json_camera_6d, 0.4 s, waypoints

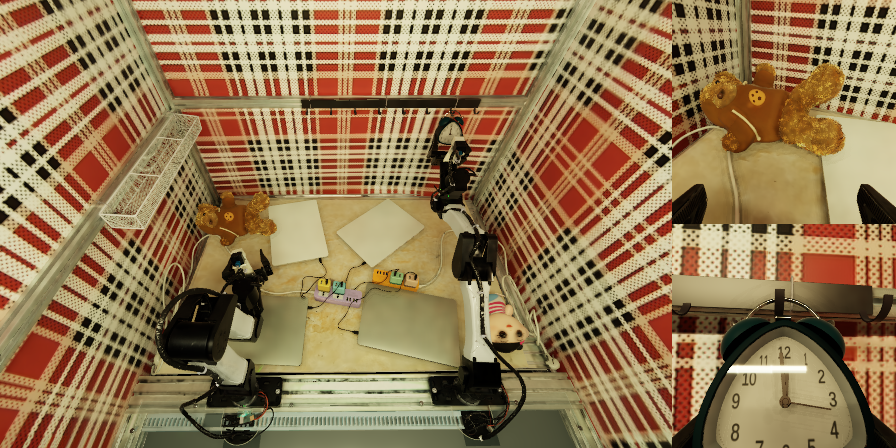R 390 -298 952, 4 -99 12, 100 3 -7, 85. L -289 109 885, -30 -70 64, 95 -28 14, 93. Camera 890, 0 -63 -77
{"right": {"position": [0.390, -0.298, 0.952], "rotation": [-0.066, -0.125, -0.990, 0.997, 0.031, -0.070], "gripper": 0.085}, "left": {"position": [-0.289, 0.109, 0.885], "rotation": [-0.082, -0.653, -0.753, 0.949, -0.281, 0.140], "gripper": 0.093}}

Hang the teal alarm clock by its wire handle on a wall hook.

{"right": {"position": [0.389, -0.296, 0.959], "rotation": [-0.057, -0.137, -0.989, 0.997, 0.037, -0.062], "gripper": 0.045}, "left": {"position": [-0.289, 0.109, 0.885], "rotation": [-0.082, -0.652, -0.754, 0.950, -0.281, 0.140], "gripper": 0.093}}
